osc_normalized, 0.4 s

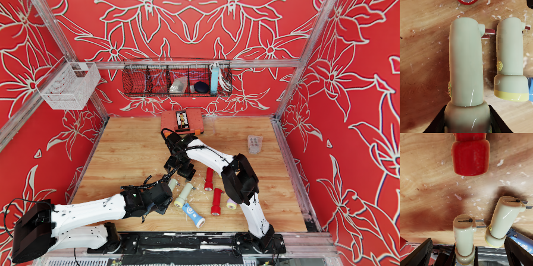R 266 49 100, -11 29 -95, -40 -89 -22, 91. L 166 109 62, 44 -16 -88, -40 -92 -3, 45. Camera -127 -66 882, 64 1 -77, 0 -100 -1

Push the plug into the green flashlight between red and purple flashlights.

[0.000, 0.000, 0.000, 0.000, 0.000, 0.000, -0.95, 0.004, 0.005, 0.040, 0.003, 0.006, 0.000, 0.41]
